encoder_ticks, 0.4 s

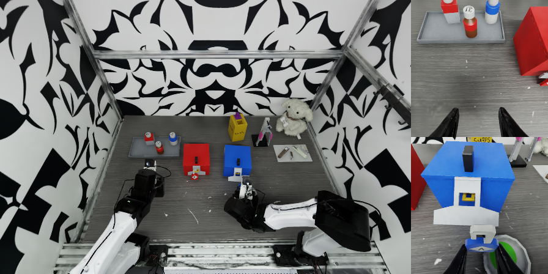R joints 64 88 30 0 56 51, 247 -103 62, 88 -6 -47, -6 -100 3, 31. L joints -13 46 25 -21 -12 -10, 262 274 110, 73 0 -68, 1 -100 0, 46. Camera -128 72 892, 63 -1 -78, -1 -100 1
2782,3054,2394,2051,2680,2624,31,1897,2568,2337,1804,1916,1935,46

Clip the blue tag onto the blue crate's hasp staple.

2782,3052,2405,2055,2712,2635,27,1897,2568,2337,1804,1916,1935,46
